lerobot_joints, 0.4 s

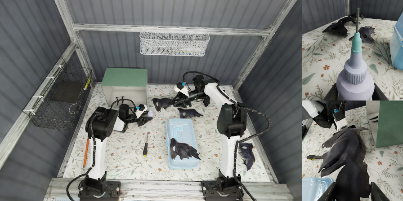R joints 7 129 113 -66 -60 -67, 435 -97 169, -5 87 -49, 97 -6 -22, 46. L joints -14 128 53 54 55 16, 418 59 51, 32 -92 -21, -94 -33 2, 43. Camera -114 58 877, 62 -1 -78, -1 -100 1
{"right_j1.pos": 7.2, "right_j2.pos": 128.6, "right_j3.pos": 112.6, "right_j4.pos": -65.8, "right_j5.pos": -59.9, "right_j6.pos": -66.6, "right_grip.pos": 51, "left_j1.pos": -14.0, "left_j2.pos": 127.7, "left_j3.pos": 53.3, "left_j4.pos": 53.8, "left_j5.pos": 54.5, "left_j6.pos": 16.3, "left_grip.pos": 48}

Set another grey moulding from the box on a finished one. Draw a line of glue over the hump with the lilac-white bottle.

{"right_j1.pos": 7.1, "right_j2.pos": 128.5, "right_j3.pos": 112.3, "right_j4.pos": -66.1, "right_j5.pos": -61.0, "right_j6.pos": -66.4, "right_grip.pos": 39, "left_j1.pos": -13.9, "left_j2.pos": 128.2, "left_j3.pos": 53.7, "left_j4.pos": 55.3, "left_j5.pos": 54.6, "left_j6.pos": 16.1, "left_grip.pos": 42}
